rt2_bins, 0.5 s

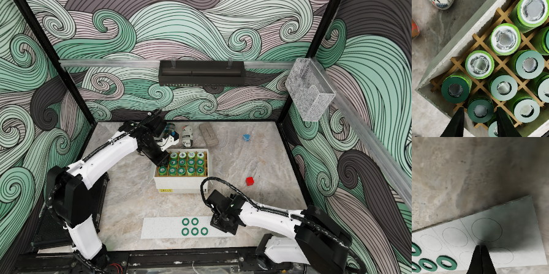R 122 -144 16, 7 16 -98, -41 -89 -18, 0. L 348 91 168, 18 -20 -96, -72 -69 1, 34. Camera -117 -58 865, 65 -4 -76, -3 -100 2

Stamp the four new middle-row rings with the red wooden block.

0 148 145 178 161 85 146 255 124 137 152 121 116 138 161
